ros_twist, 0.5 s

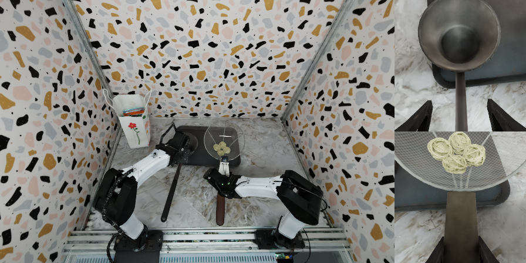R 295 -78 70, 76 -11 -64, -13 -99 1, 37. L 366 140 126, 52 -8 -85, -14 -99 1, 67. Camera -122 70 901, 64 -2 -77, -2 -100 2

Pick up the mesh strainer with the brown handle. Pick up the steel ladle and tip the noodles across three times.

right_twist: {linear: {x: 0.000, y: 0.000, z: 0.000}, angular: {x: 0.00, y: 0.00, z: 0.00}}
right_gripper: {position: 0.000}
left_twist: {linear: {x: -0.014, y: 0.004, z: -0.061}, angular: {x: 0.01, y: 0.02, z: 0.01}}
left_gripper: {position: 0.093}
